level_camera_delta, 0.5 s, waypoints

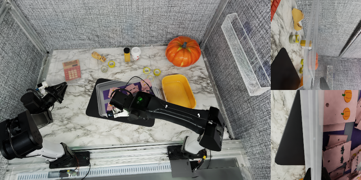R -18 725 291, -11 91 40, -24 -41 88, 11. L -382 735 428, 50 9 86, 3 -100 9, 13. Camera 889, 0 88 48, 100 0 0

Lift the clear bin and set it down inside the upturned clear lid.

R520431502505477508489 L500500500500500500487
